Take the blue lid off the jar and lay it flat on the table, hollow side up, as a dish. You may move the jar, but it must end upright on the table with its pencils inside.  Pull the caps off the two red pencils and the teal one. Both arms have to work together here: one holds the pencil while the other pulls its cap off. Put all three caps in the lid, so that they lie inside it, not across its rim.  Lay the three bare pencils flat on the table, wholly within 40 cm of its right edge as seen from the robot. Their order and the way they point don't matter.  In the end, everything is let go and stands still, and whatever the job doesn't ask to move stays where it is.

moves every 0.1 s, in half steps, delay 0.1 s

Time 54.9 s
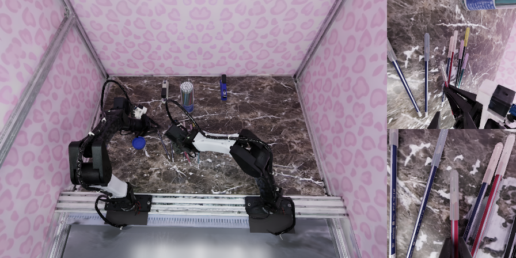C560 R478734362477588541592506540006 L452710372573565519563424518025

R494404536512516545495 L516500499
R490400534512516547495 L530500497
R488398535512514547495 L554502493
R488398537514514546495 L565506487
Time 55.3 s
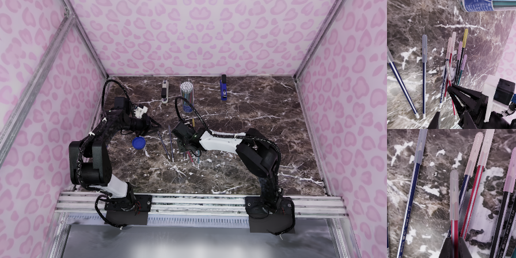C560 R482733362473588538593514534006 L454710373574565519562424519025

R482400538515512542495 L555506487
R478402536517510538495 L544500495502494502500
R475404535518508535495 L535498500505492503500
R477406534520506533495 L532500499505494503500
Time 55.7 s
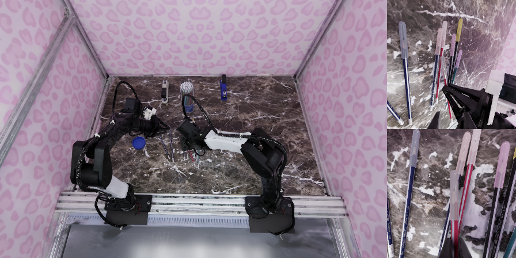C560 R484732362468588536593522528006 L464711371575564517562424519025

R480406536519506531495 L528500497503496504500
R478404536521506531495 L522500498505496503500
R476406537521506531495 L516500497505496503500
R478406536523506529495 L515500495505496503500
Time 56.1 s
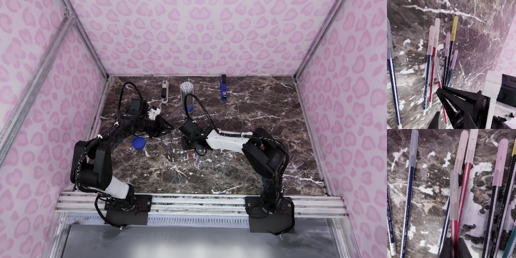C560 R484732362466587535593525527006 L468711371574564517561424520025

R478406536523506527495 L515500495505496503500
R478406536523506527495 L517500495505498503500
R476406537523506527495 L513498496505498503500
R478406536523506527495 L507498495505498503500
